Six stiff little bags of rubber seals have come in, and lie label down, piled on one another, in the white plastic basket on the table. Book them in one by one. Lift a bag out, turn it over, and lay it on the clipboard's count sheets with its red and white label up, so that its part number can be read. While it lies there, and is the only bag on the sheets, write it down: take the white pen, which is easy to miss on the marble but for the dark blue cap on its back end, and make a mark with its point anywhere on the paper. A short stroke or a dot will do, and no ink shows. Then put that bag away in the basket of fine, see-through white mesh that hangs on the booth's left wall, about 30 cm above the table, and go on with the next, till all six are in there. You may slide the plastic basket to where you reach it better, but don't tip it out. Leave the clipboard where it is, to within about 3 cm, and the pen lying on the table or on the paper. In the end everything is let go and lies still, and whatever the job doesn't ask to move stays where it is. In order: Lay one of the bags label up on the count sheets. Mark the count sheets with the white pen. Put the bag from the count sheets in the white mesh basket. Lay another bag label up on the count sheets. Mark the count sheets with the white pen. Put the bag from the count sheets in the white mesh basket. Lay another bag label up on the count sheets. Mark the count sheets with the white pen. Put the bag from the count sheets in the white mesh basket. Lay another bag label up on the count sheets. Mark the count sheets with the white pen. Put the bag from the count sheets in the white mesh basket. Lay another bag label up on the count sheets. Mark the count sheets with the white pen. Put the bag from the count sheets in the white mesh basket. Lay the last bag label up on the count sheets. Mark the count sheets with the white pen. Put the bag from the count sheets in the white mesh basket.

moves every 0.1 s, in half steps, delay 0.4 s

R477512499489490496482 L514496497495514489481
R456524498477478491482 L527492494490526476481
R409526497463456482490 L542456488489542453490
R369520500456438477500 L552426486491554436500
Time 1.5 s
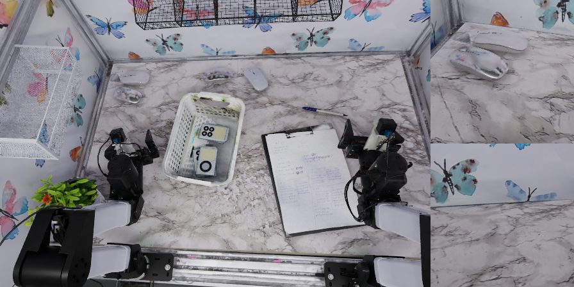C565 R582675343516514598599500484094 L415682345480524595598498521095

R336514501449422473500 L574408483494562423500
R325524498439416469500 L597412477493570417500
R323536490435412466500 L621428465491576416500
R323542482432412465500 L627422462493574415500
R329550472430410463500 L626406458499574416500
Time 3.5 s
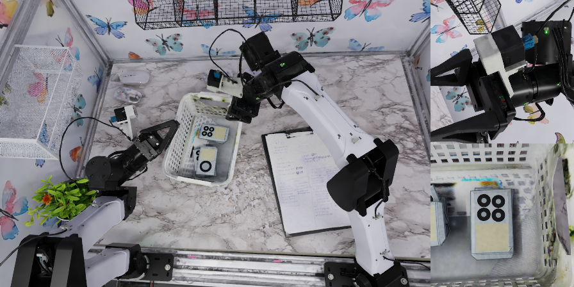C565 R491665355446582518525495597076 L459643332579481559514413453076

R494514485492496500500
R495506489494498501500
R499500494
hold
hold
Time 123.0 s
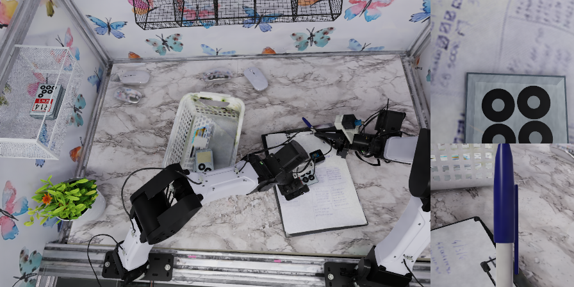C565 R553697347409519538538498592007 L539705316555581520533502406085

R505512505497504495493
R505512503499504494493
R505512503499504494493
R505512503499504496493 L498502499498500500461
R505512503499504496493 L498502499498500500461
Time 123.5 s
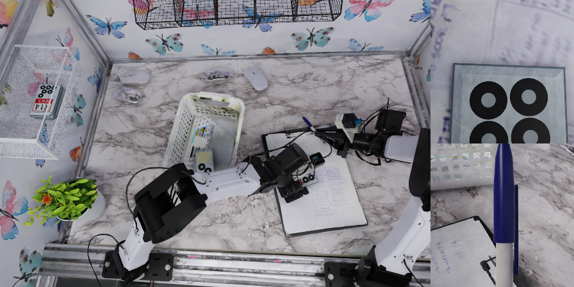C565 R553697347409520537538500592007 L539708315553583519533501406085

R505512503499504494493 L498502499500500500479
R505510503499504494493 L498500500500500500489
R505512503499504496493 L498502500500500500489
R505512503499504496493 L498502500500500500489
R504506499494504493493
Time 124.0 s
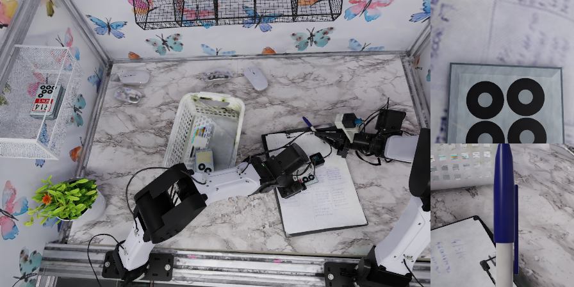C565 R553697347409520538538500592008 L539708315553583518533500406057

R505500495490504492493
R510500500483504479493 L496494501
R517500504476502467493 L494486499500498502490
R530512522470500450493 L480452503500492502490
R539520536468496435493 L466418506502484501490
R541524546467492428493 L439372512506472499490
R540532546463490429493 L423332520511462493490
R529532547463488429493 L405316526516456490490
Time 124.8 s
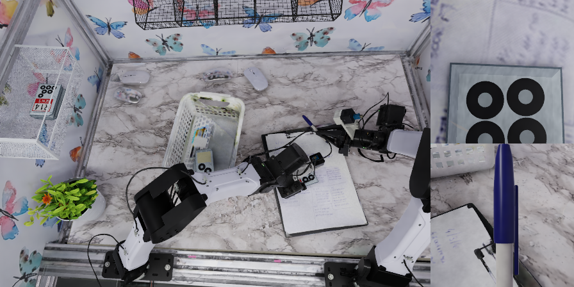C565 R556698350413532537541505591008 L539708315553583518533500406057

R528526549466488432493 L394324531516452490490
R521518553477490444493 L371358536513450493490
R514514552487492454493 L355388538511450495490
R502514534496494474493 L338414536510450498490
R489514525502496489493 L331422533512452499490
